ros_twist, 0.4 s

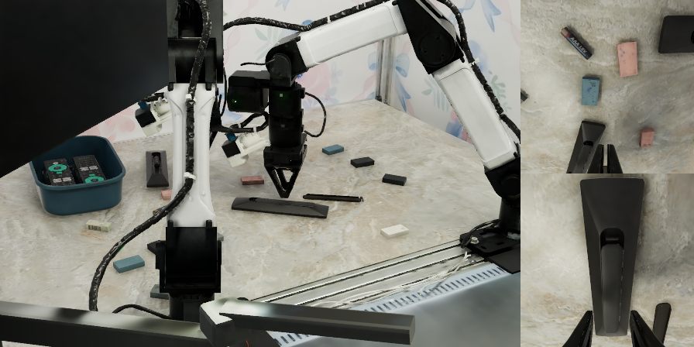R 275 -4 49, -2 -3 -100, 77 -63 0, 32. L 372 120 109, 7 -4 -100, 93 -36 8, 0. Camera -829 658 639, 80 -44 -40, -48 -88 1

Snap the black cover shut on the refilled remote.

right_twist: {linear: {x: 0.000, y: 0.001, z: 0.007}, angular: {x: 0.02, y: -0.01, z: 0.00}}
right_gripper: {position: 0.033}
left_twist: {linear: {x: 0.000, y: 0.000, z: 0.000}, angular: {x: 0.00, y: 0.00, z: 0.00}}
left_gripper: {position: 0.000}
